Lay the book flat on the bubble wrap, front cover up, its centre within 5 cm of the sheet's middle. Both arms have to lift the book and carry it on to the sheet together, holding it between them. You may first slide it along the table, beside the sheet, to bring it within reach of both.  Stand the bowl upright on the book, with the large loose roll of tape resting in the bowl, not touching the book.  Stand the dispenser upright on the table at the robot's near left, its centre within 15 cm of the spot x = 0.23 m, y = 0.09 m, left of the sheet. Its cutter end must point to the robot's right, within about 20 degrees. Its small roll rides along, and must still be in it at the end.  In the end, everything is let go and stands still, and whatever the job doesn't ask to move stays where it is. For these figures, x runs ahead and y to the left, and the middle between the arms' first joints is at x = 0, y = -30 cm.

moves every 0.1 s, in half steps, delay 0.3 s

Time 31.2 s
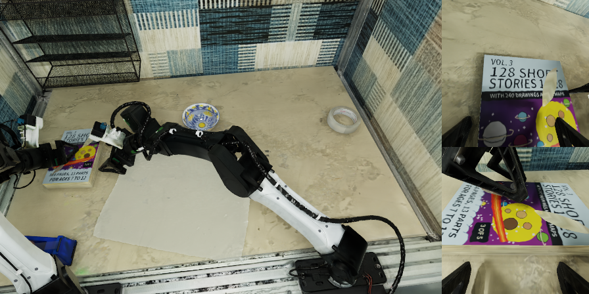C553 R409674374412547499498500600092 L381671376527565571594466495091

R504506500
hold
hold
hold
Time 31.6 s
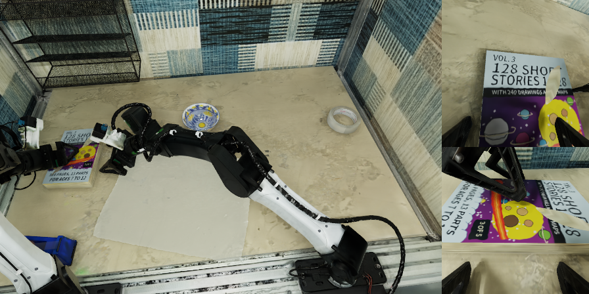C553 R410676374412547498498500600092 L381671376527566570594466496091

hold
hold
hold
hold
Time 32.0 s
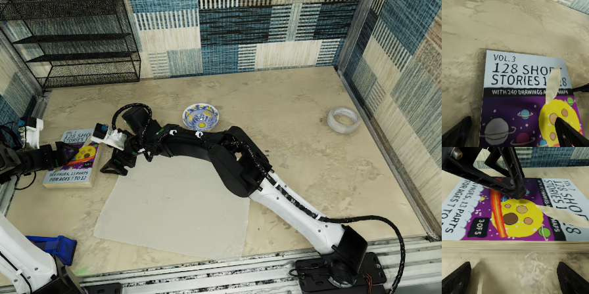C553 R410676374412547498498500600092 L381671376527566570594466496091

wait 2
L508500501
L516500501
L522500500
L526500500
R492498499 L534494503504502500500
R486498501 L538486505506504500500
R486496501 L554484500505508492500
R492502501 L567486495501514484500
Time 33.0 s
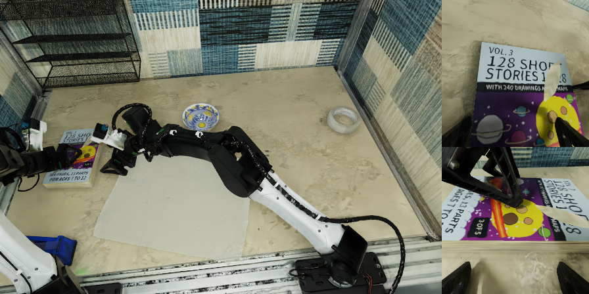C553 R410676374412547498498500600092 L383674375527567569594465498091

R500492500 L559486495501514484500
R500474498 L553486492501514484500
R498472498 L553486492501514484500
R496472500 L553488490501514484500
